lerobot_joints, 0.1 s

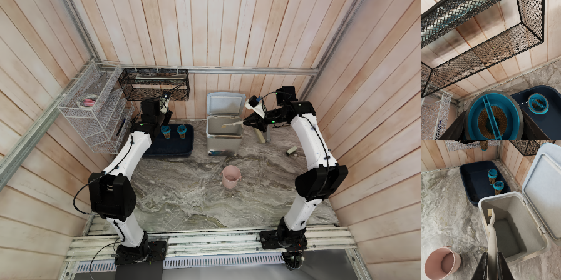R joints 2 105 117 -66 -47 -51, 424 -170 322, 36 75 -56, 91 -40 5, 9. L joints -12 104 95 -14 -7 22, 552 211 298, 92 -6 -39, -23 -89 -40, 56. Camera -92 52 865, 61 -8 -79, -9 -100 3
{"right_j1.pos": 2.3, "right_j2.pos": 105.4, "right_j3.pos": 116.7, "right_j4.pos": -66.2, "right_j5.pos": -47.0, "right_j6.pos": -50.8, "right_grip.pos": 10, "left_j1.pos": -12.0, "left_j2.pos": 103.7, "left_j3.pos": 94.7, "left_j4.pos": -13.7, "left_j5.pos": -6.8, "left_j6.pos": 21.7, "left_grip.pos": 62}

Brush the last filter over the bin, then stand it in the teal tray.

{"right_j1.pos": 9.8, "right_j2.pos": 100.1, "right_j3.pos": 110.5, "right_j4.pos": -59.8, "right_j5.pos": -37.3, "right_j6.pos": -44.8, "right_grip.pos": 0, "left_j1.pos": -4.4, "left_j2.pos": 111.9, "left_j3.pos": 92.5, "left_j4.pos": -4.3, "left_j5.pos": -0.7, "left_j6.pos": 7.6, "left_grip.pos": 17}
